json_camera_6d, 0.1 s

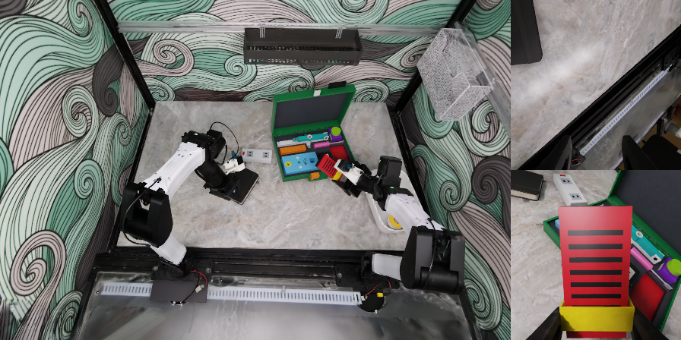R 299 15 961, -55 -26 79, 54 -83 11, 59. L -71 91 880, 48 69 54, 73 2 -68, 45. Camera 956, -1 -51 -86
{"right": {"position": [0.299, 0.015, 0.961], "rotation": [-0.632, -0.490, -0.600, 0.544, -0.832, 0.107], "gripper": 0.059}, "left": {"position": [-0.071, 0.091, 0.880], "rotation": [0.483, -0.725, 0.492, 0.731, 0.025, -0.682], "gripper": 0.045}}

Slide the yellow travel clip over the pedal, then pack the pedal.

{"right": {"position": [0.330, 0.004, 0.984], "rotation": [-0.566, -0.694, -0.444, 0.694, -0.692, 0.198], "gripper": 0.047}, "left": {"position": [-0.071, 0.091, 0.880], "rotation": [0.482, -0.726, 0.492, 0.731, 0.024, -0.681], "gripper": 0.045}}
